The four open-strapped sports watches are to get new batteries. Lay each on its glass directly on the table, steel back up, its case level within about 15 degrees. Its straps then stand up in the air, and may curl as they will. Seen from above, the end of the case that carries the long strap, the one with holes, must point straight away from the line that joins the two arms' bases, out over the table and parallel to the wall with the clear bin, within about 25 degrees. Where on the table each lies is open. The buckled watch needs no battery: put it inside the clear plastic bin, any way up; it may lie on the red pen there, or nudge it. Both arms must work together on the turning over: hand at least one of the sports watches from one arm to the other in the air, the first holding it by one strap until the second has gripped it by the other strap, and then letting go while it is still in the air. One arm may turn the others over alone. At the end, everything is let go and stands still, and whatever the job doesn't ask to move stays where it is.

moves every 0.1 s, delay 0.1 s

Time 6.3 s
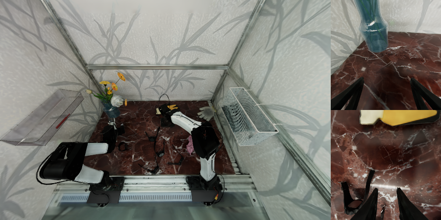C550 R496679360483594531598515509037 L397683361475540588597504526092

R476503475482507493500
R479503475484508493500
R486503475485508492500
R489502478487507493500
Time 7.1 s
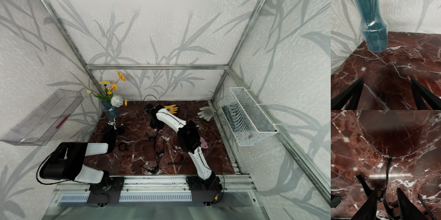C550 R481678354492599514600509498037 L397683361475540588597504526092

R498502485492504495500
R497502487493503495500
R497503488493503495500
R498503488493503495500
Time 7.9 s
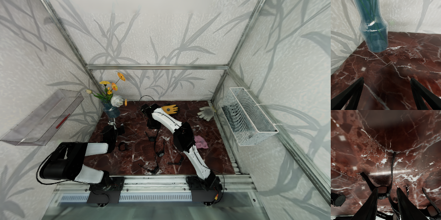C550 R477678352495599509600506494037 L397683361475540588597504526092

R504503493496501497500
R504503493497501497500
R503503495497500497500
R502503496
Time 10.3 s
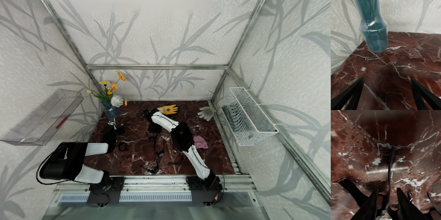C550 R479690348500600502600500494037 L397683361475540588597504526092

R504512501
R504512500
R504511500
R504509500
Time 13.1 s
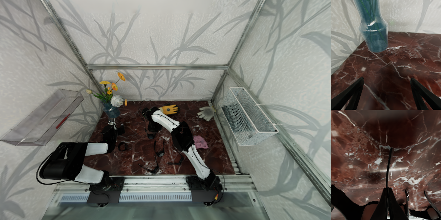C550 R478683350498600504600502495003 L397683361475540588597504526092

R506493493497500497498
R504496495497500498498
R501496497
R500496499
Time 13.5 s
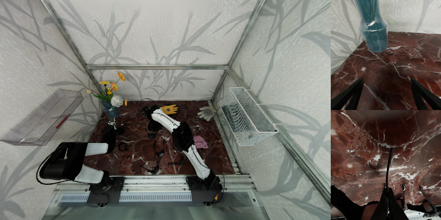C550 R480682348501600501600499495003 L397683361475540588597504526092

R500496499
R499497500
R499497500
R499498501
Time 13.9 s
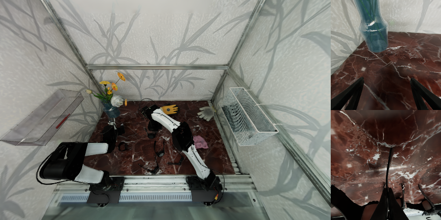C550 R480681348501600501600499495003 L397683361475540588597504526092

hold
hold
R496497505505497505498
R492494510509493511498
R488489513513491516498 L508496499499507502460
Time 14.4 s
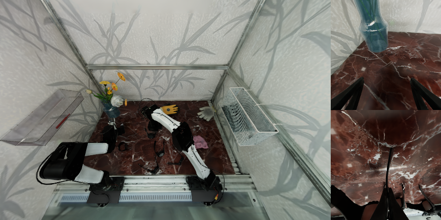C550 R480684348500600501600500497003 L397683361475540588597504526092

R482475520517489522498 L517492498497515505460
R477465525521489526498 L524487496497522507465
R475464527523488527498 L529486495496525508485
R475469525522488526498 L530489493495527509492
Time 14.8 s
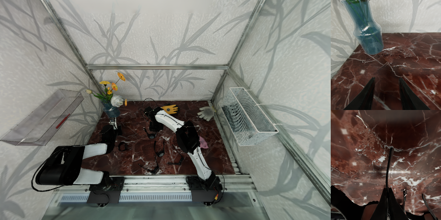C550 R479681350484598511599515507003 L402678361487539591599508511039

R474472525522488525498 L531493492494528509500
R474471525522487526498 L531493493494528509500
R474468525523487526498 L531490494496528509500
R474464525524487527498 L530487494497528509500
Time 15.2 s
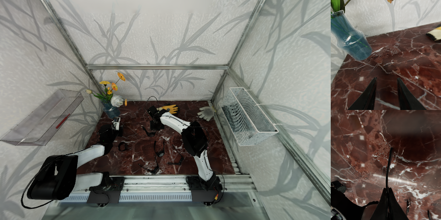C550 R476680353465592520593531520003 L411676359507543590598516485039

R473461525525488527498 L530487493497528509500
R473460524525487527498 L530487493497529509500
R474458523525487527498 L530487492498529509500
R475457522525487528498 L530488490498529509500
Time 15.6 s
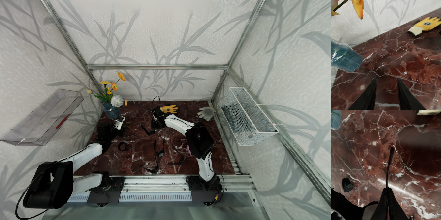C550 R472677357447580528583544535003 L419671358527546585589523460039

R476455521526487528498 L530488489498529508500
R476453520527487528498 L530487489498529508500
R476450518528487528498 L531486488499529508500
R477448517528487528498 L532487487499529508500
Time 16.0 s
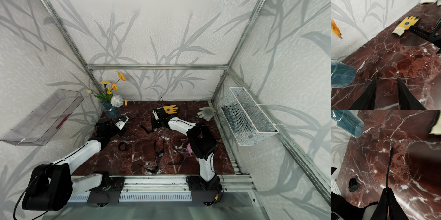C550 R469675361430564532570552549003 L427667357543550575574529439039

R478446516528487528498 L532489485498529507500
R480446515529487528498 L534490484498530507500
R481450514528487528498 L534492484497530507500
R483456511528487526498 L533494483496531507500
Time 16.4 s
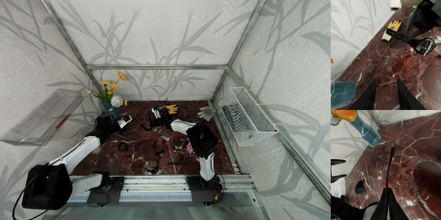C550 R466667365416541535553555565003 L435662356557553563553535423039

R484463509527486525498 L533494482496530506500
R487468506525487523498 L531494481497529505500
R489469503523488521498 L528496480497526504500
R492469501521490519498 L523497481497523503500
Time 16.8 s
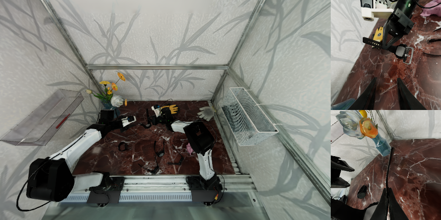C550 R463663368407520531536551578003 L444658354567558547529537412039

R494470498517493515498 L516499484497516502500
R495471498515494513498 L514499486497514501500
R496473498513495512498 L514499487497513501500
R497476499512495512498 L515497489497513500500
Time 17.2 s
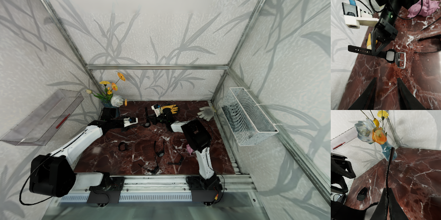C550 R461660368404509527528546584003 L447658352570560539518538409039

R498478500512495512498 L514496490497512500500
R498477501512495512498 L514496489497512500500
R497474501513496512498 L514496489497512500500
R497472500511497510498 L511498489497510499500
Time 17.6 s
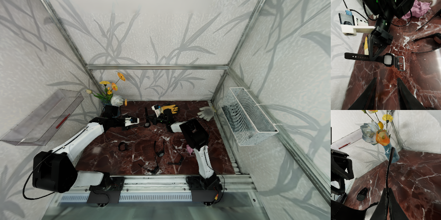C550 R461661369403502524522543588003 L450656352571562532508538408039

R498473499510498509498 L508499490497507498500
R499475499508498507498 L506500491497505498500
R499478499508498507498 L506499492497504498500
R499480499507499506498 L506499493497504498500
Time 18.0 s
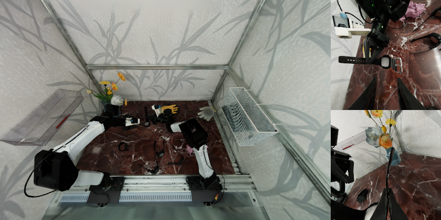C550 R461659369402498522519541589003 L451656351572563530505538408039

R500481499506499506498 L506499493497504498500
R500484500505499505498 L505499495498503498500
R500487500505500504498 L504499496498502498500
R500490500504500503498 L502499498
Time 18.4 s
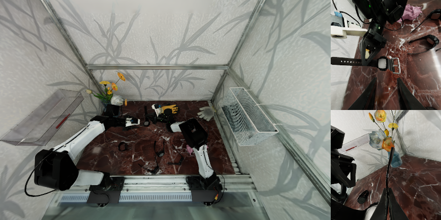C550 R460655369402494521517538591003 L452656349574562526503536407039

R500495500
hold
hold
R500502500
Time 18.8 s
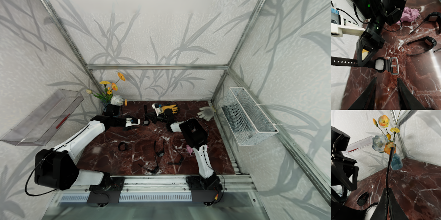C550 R461653369403491521516536592003 L453656349574562525502535406039

R500502500
R500502500
R500502500
R500502500
R500502500
R500502500
R500502500
R500502500 L507507502504501500500
R500502500 L513513504506501500500
R500502500 L513514503506501500500
L512516504503499500500
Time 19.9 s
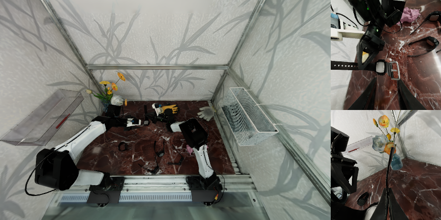C550 R461653369403491521516536592003 L456658349576560525499539408039

L510513508502497501500
L510514508501497501500
L509515506500497501500
L506514505499496501500
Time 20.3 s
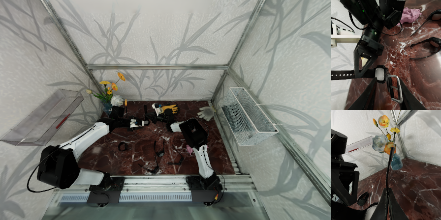C550 R461653369403491521516536592003 L460659351577559526499542409039

L505513504499496501500
L502511503499496501500
L502512502499497502500
L503513503499497502500
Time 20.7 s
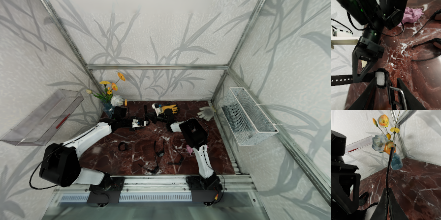C550 R461654369403492521516536592003 L462660352577558527499542409039

L503513502498497502500
L501511502498496502500
L498509501499496501500
L497508501499496501500
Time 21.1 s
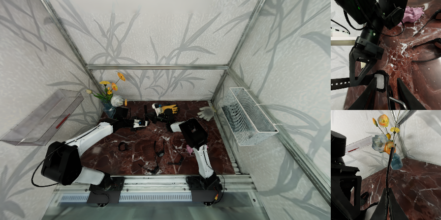C550 R461654369403492521516537592003 L464662352577559526499542409039

L497508500499497501500
L497507500499497502500
L498506500499498502500
L498504500
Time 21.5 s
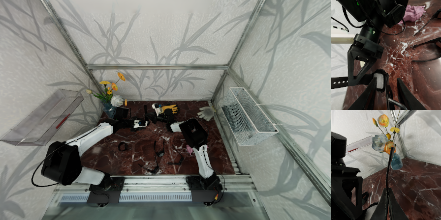C550 R461654369403492521516537592003 L463663352575560527501541409039

L499502500
hold
hold
hold
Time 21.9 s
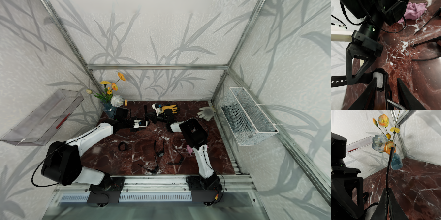C550 R461654369403492521516537592003 L463664352575560528501541409039

L501500500500500499461
L501500500500500499461
L500500499500500500484
hold
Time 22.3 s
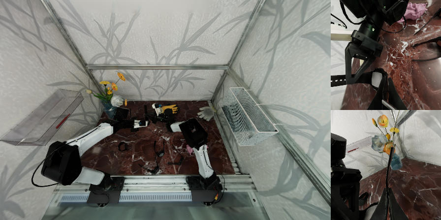C550 R461654369403492521517536592003 L463664352575560528502540409004

hold
hold
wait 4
R500500499500500500530
R500500499500500500530
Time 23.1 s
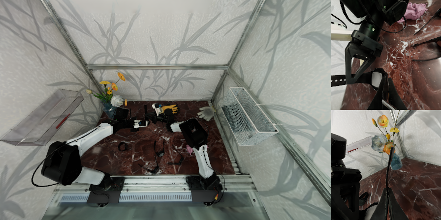C550 R461654369403492521517536592007 L463664352575560528502540409004

R500500500500500500520
hold
hold
hold
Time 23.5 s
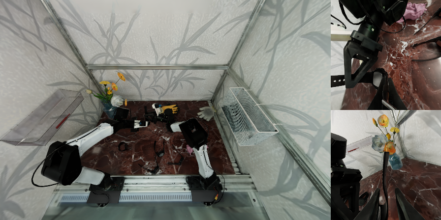C550 R461654369403492521517536592031 L463664352575560528501540409004

R510495501
R521489501
R532482501
R539468502
R528462501504500502500 L501513505503498502496
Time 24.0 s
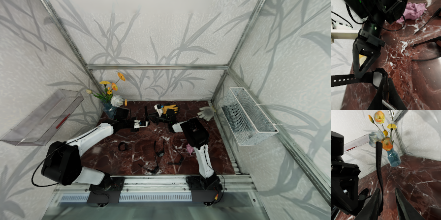C550 R468657370403495523519540590031 L463664352575560527501540409004

R514465498505499502500 L502527510506497504496
R503477495503498501500 L502528510506497504496
R499487494 L503533515508496505496
R499487495 L503535520511495506496
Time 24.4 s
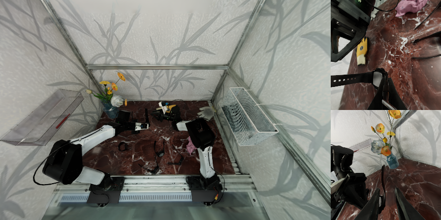C550 R473651371403493523519538591031 L463672352571563531501543410004

R499486496 L503537521512494507496
R499486497 L503535519510495505496
R499487497 L502526517509496503496
R499493498 L501519516508497501496
